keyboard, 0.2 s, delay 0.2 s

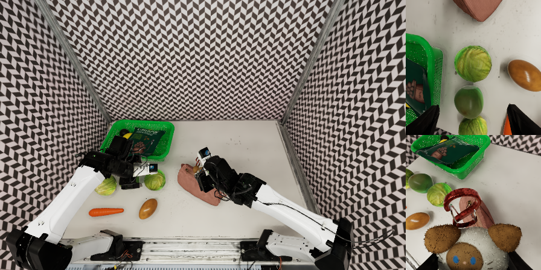R -8 655 343, -46 66 59, 84 11 54, 57. L -277 697 362, 17 94 31, 8 30 -95, 83. Camera 890, -1 77 64, 100 1 0

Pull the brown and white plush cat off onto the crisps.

R> a15 f2 w10 i1 x6 L> a14 r2 s2 i1 q2
